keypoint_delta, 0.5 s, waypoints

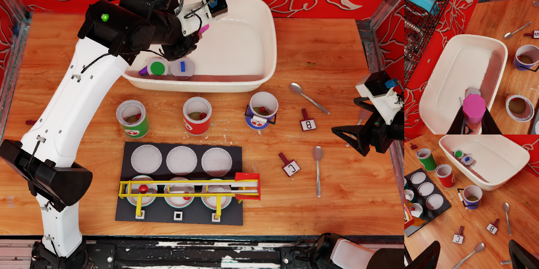R 323 597 287, -59 64 49, 65 2 76, 81. L 2 550 454, 50 69 52, 37 37 -85, 16. Camera 860, 3 93 37, 100 -3 0

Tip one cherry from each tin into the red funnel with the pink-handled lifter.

R500499501497499495503501502 L500561536459514514477522487
